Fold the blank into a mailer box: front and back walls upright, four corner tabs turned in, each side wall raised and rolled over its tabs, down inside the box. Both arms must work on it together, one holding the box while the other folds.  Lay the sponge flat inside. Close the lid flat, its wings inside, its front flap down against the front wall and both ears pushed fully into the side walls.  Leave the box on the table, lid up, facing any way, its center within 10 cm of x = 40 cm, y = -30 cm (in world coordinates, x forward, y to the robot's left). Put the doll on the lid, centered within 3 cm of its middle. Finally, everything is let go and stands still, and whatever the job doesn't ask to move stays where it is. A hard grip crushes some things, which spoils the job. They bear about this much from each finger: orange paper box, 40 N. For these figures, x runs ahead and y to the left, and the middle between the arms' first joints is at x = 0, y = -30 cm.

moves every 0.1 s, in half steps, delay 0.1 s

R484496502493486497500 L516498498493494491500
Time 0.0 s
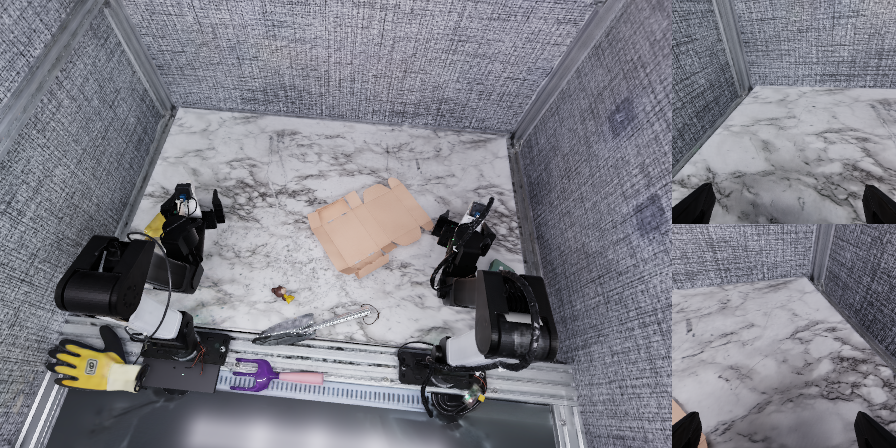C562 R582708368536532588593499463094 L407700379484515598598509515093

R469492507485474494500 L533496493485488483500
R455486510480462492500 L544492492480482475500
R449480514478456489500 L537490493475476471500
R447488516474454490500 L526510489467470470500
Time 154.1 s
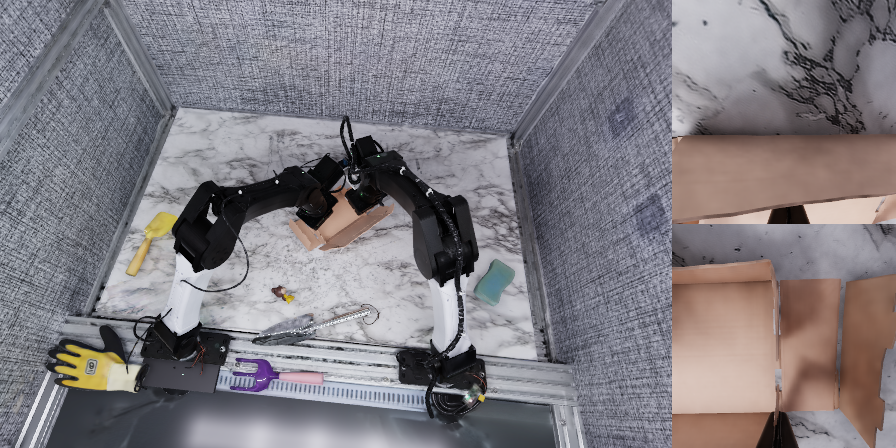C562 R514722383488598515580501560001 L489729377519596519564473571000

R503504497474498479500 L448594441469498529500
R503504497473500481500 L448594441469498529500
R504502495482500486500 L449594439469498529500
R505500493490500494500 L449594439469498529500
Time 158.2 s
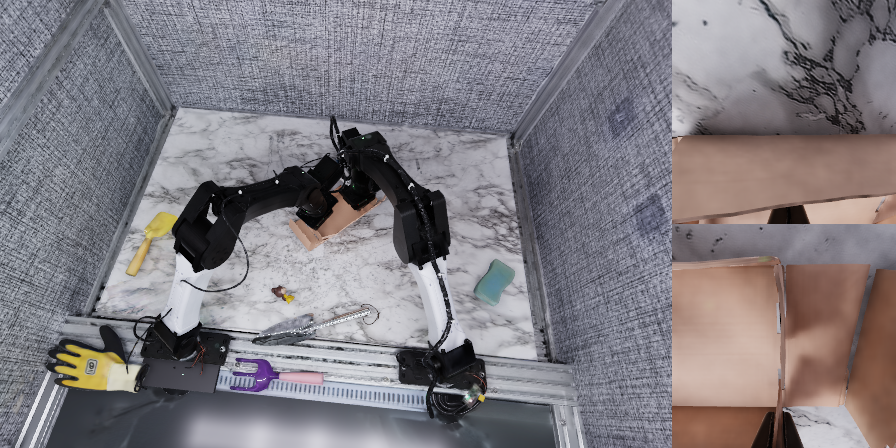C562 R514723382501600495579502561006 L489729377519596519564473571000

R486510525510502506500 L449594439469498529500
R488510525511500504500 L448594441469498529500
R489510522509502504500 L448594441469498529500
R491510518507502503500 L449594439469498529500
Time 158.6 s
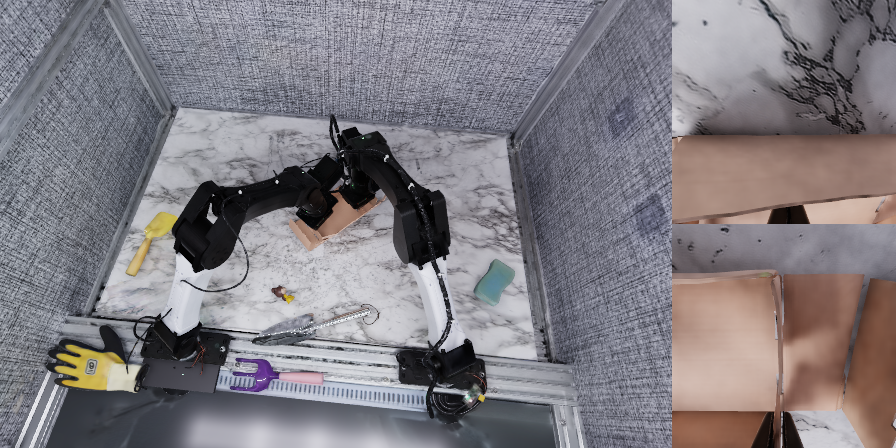C562 R513724383501600497579501561006 L489729377519596519564473571000

R494510510 L449594439469498529500
R497510503 L449594439469498529500
R500506500 L449594439469498529500
R501502498 L448594441469498529500
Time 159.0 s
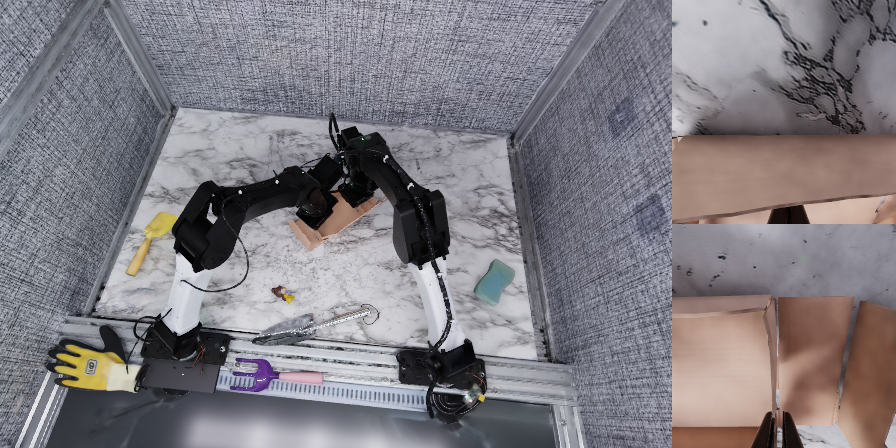C562 R512725386499600500580500561006 L489729377519596519564473571000

L449594439469498529500
L449594439469498529500
L449594439469498529500
R501498498505500504500 L449594439469498529500
R501496496512500509500 L449594439469498529500
R501488496518500514500 L449594439469498529500
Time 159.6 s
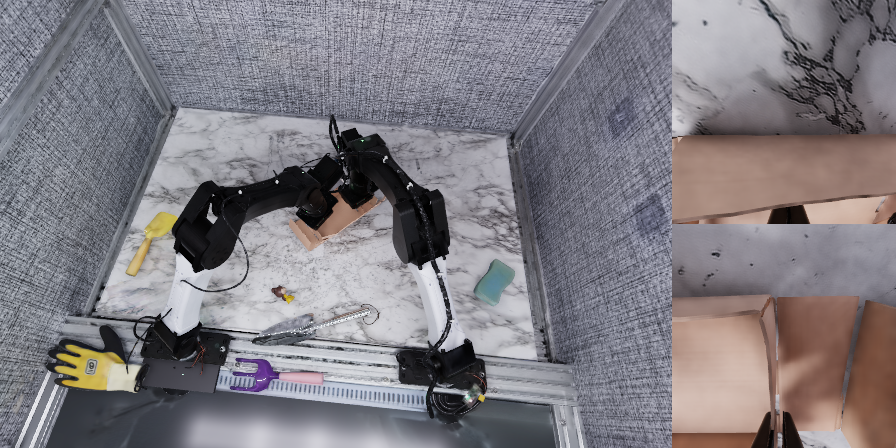C562 R513727385500600499580501560006 L489729377519596519564473571000

R495462507529500520500 L449594439469498529500
R493462512532500523500 L449594439469498529500
R490460520533498526500 L448594441469498529500
R487458521533498526500 L448594441469498529500
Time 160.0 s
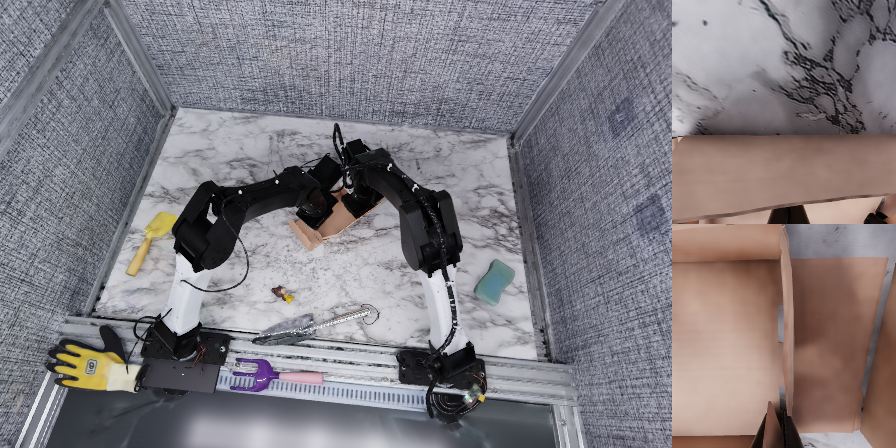C562 R514729381496600507580499560006 L489729377519596519564473571000

R488456519532498528500 L449594439469498529500
R488458519525498523495 L449594439469498529500
R488458519519498518495 L448594441469498529500
R483460517512496513500 L448594441469498529500
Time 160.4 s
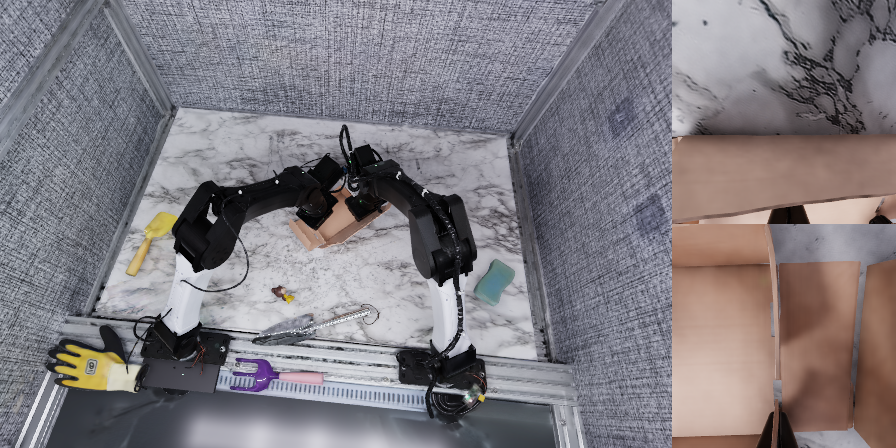C562 R515728382489598517580499559001 L489729377519596519564473571000

R488462515511498511500 L449594439469498529500
R488460515511498511500 L449594439469498529500
R488460515511498511507 L449594439469498529500
R488462515511498511500 L449594439469498529500
R485464516505496504500 L448594441469498529500
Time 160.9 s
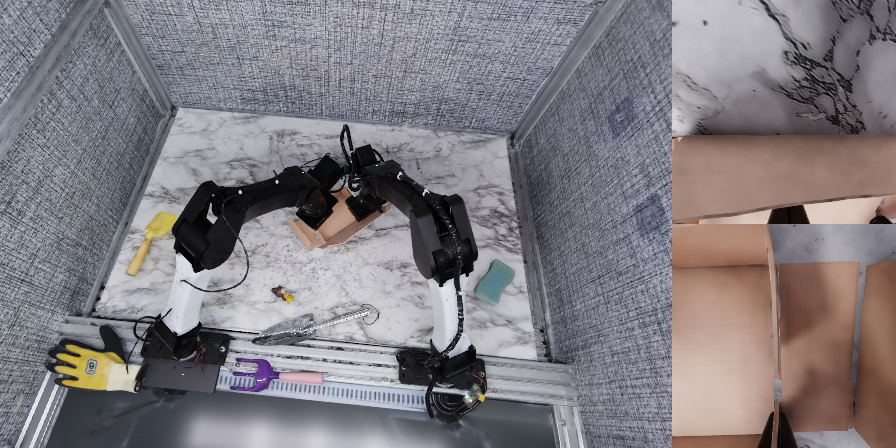C562 R515728382488598517581500559001 L489729377519596519564473571000

R485466516496496499500 L448594441469498529500
R485470518490498494500 L449594439469498529500
R485484516483498489500 L447598438469498529500
R488508502476496484500 L447606432467500530500
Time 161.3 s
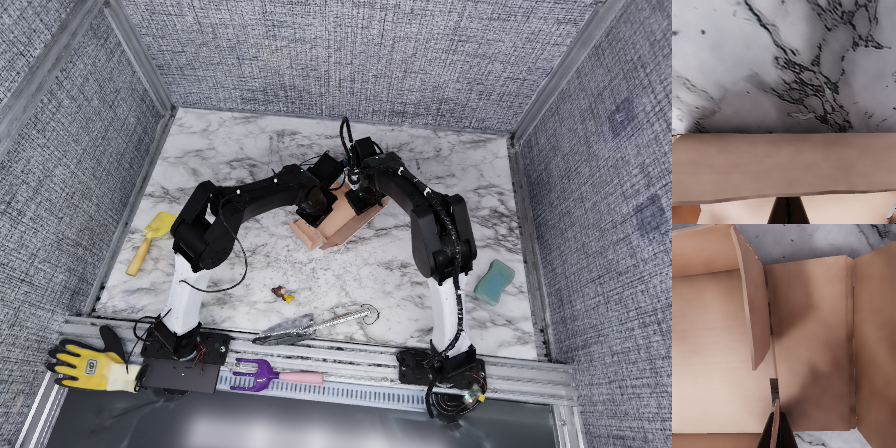C562 R514723385489598517581499559001 L489727378520596521564471572000

R491518490471496482500 L446610429466500532500
R493520484469496479500 L447610428464500531500
R492522482468496479500 L448610426464500531500
R494522476474496483500 L448610426462500530500
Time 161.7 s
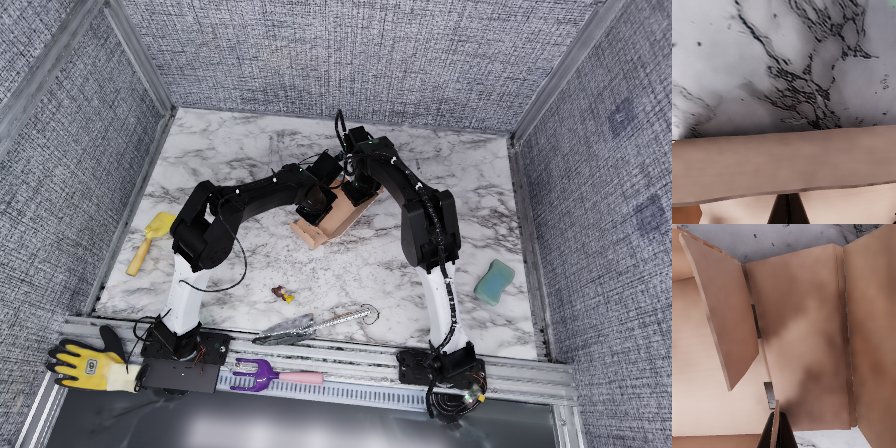C562 R513723388495600508581499559001 L488727379519595523563470572000

R496522471479496487500 L448610424462500530500
R499520465484498492500 L446610423462500530500
R497518469486498492500 L446608423462500530500
R496518471486498492500 L446608423462500530500
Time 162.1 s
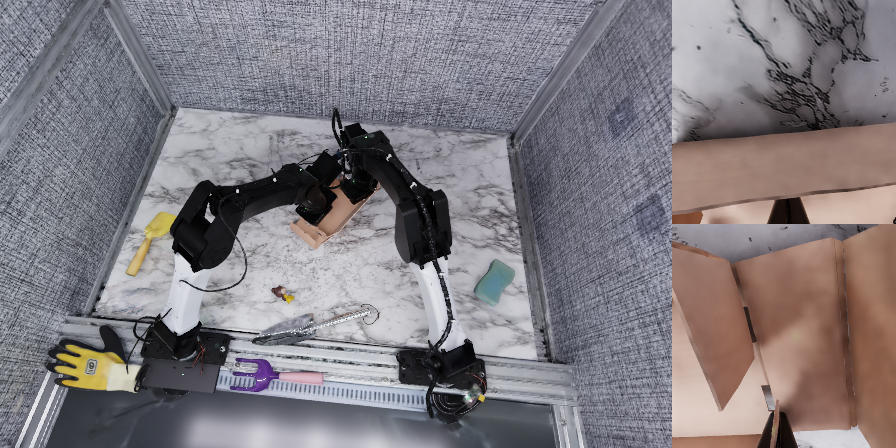C562 R513723389497600505581499559001 L488727380519595523563470572000

R496516471486496492500 L446608423462500530500
R496516473486498492500 L448608424462500530500
R494512478489498496500 L448608426464500531500
R493508484494498500500 L449606428465500529500
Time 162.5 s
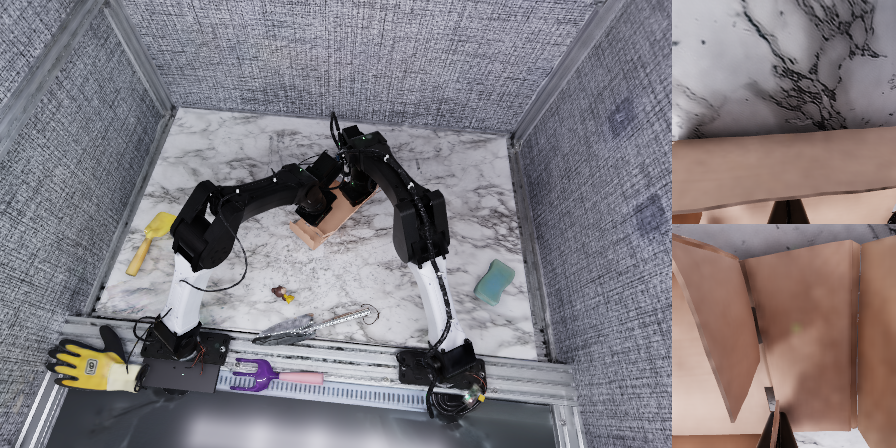C562 R513725387501600501580499560001 L488727379519596521563471572000

R493504491 L448604430467500530500
R493502495 L449604433467500530500
R493502497 L449604433467500530500
R498500499499500502514 L449604433467500530500
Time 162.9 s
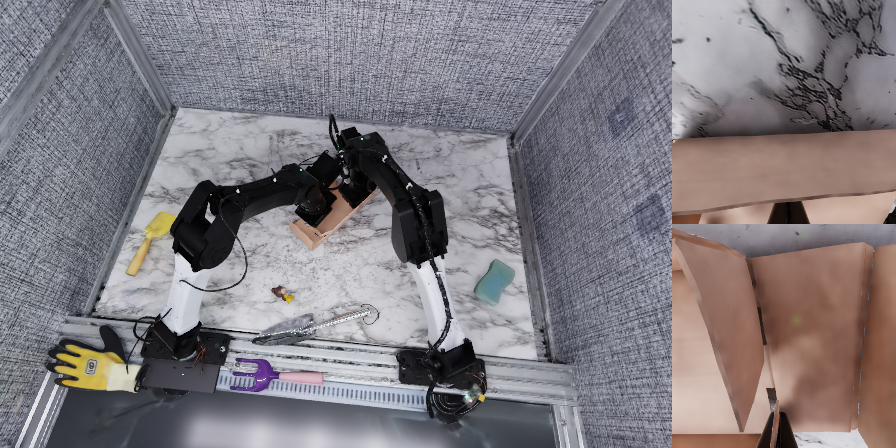C562 R513725386502600499580499560001 L488727378519596520563472572000

R504500501500500500508 L449604433469500531500
R507500505501500498506 L451600433469500529500
R521498517504502495500 L455596433469500529500
R521500519506502496500 L457592436470500527500
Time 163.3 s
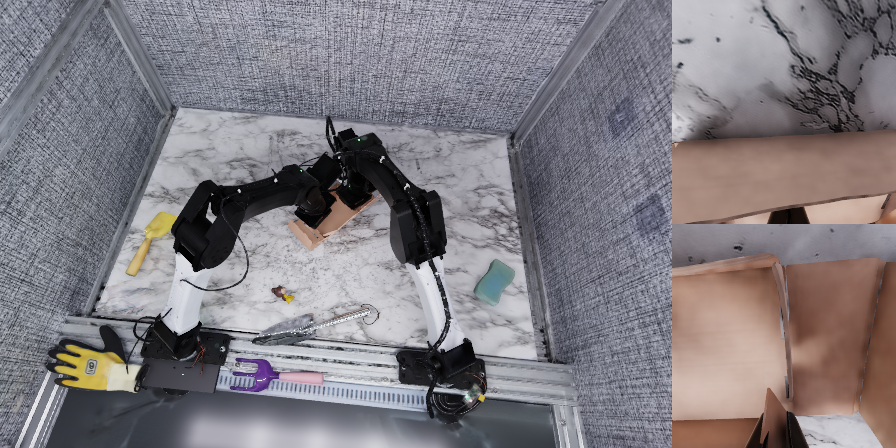C562 R511725384500600497579502561010 L487729378518596519563474573000

R521500519506502496500 L455592439472500528500
R521500519506502496500 L452592440472500528500
R521500519506502496500 L452592440472500528500
R521500519506502496500 L453592439472500528500
R519500516506502496500 L455592439472500528500
R516500515506502496500 L452592440472500528500
R516500515504502495500 L453592439472500528500
R513500510 L453592439472500528500
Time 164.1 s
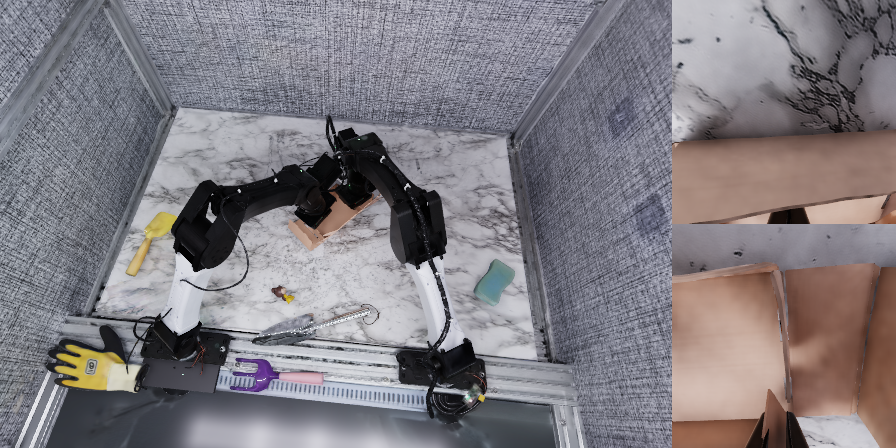C562 R511725385500600498579501561010 L487729378518596519563474573000

R510500506 L454592441472500528500
R507506498 L454592441472500528500
R501508496 L453592439472500528500
R501508496 L453592439472500528500
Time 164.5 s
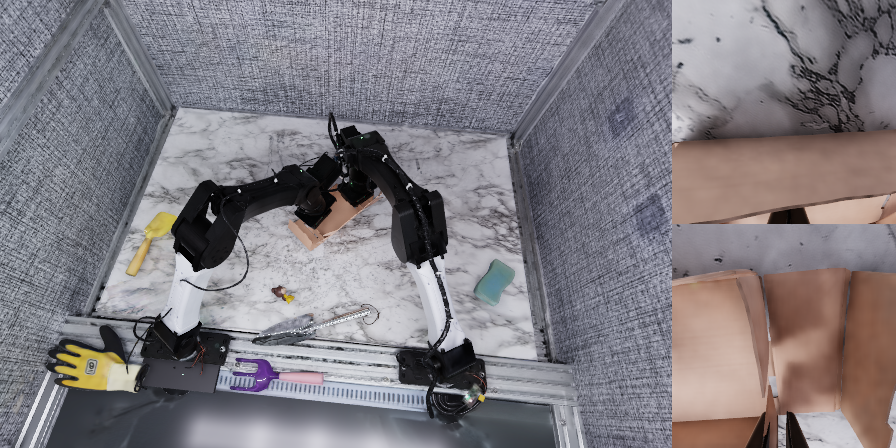C562 R512724386501600500580499561010 L487729378518596519563474573000

R500508496 L453592439472500528500
R500506496 L453592439472500528500
R500506496 L455592439472500528500
R500506496 L452592440472500528500
R499506497 L452592440472500528500
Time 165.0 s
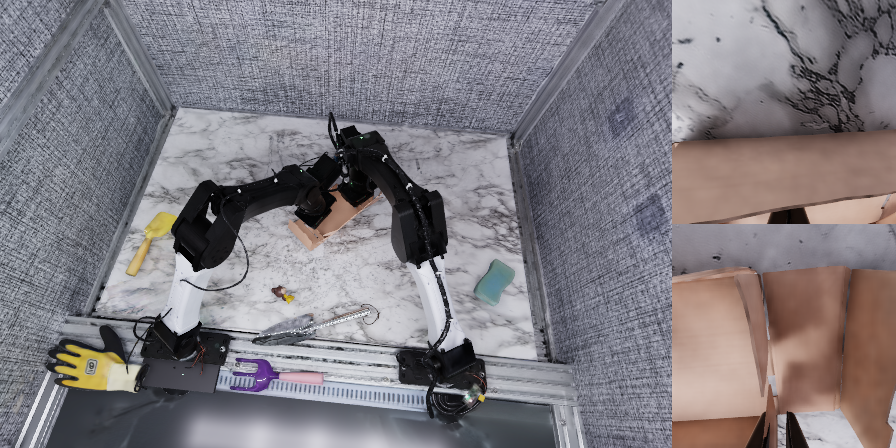C562 R512724386501600500580499561010 L487729378518596519563474573000

R499504497 L455592439472500528500
L452592440472500528500
L452592440472500528500
L455592439472500528500
